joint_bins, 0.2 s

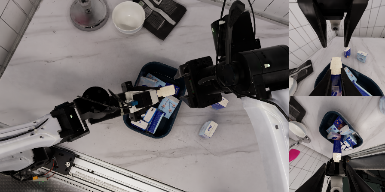R joints 30 112 119 -85 -25 85, 306 -40 232, -5 45 -89, -79 -56 -24, 46. L joints -43 77 30 35 8 16, 283 9 187, 61 -77 -20, -79 -56 -24, 19. Camera 145 0 751, 20 7 -98, 34 -94 0

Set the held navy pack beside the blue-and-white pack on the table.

129 126 120 135 127 130 134 128 128 128 128 128 128 41
